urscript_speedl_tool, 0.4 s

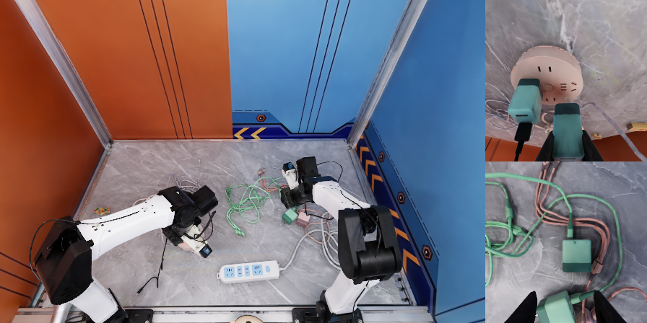R 173 799 510, -19 89 42, 93 3 36, 57. L -202 770 364, -26 94 24, -65 1 -76, 25. Camera 875, 0 76 65, 100 0 0

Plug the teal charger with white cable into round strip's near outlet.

speedl(in_tool([0.001, 0.001, 0.001, 0.00, 0.01, 0.00]), a=5) # right
rq_move(102) # right
speedl(in_tool([0.004, 0.003, 0.001, 0.00, 0.01, 0.01]), a=5) # left
rq_move(217) # left
